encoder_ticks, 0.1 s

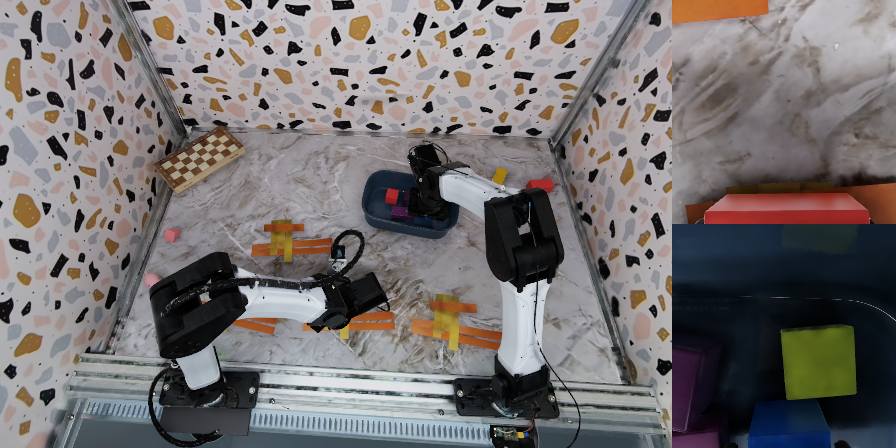R joints 19 123 87 -39 10 29, 448 -182 29, 31 -8 -95, -20 -98 2, 40. L joints -65 100 50 -25 -33 -61, 219 46 31, 58 2 -81, 2 -100 -1, 59. Camera -143 18 893, 54 3 -84, 3 -100 -2
2265,3442,3043,1606,2158,2375,40,1312,3181,2621,1762,1676,1349,59

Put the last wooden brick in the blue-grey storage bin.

2265,3438,3052,1594,2160,2381,44,1312,3171,2628,1745,1676,1348,48
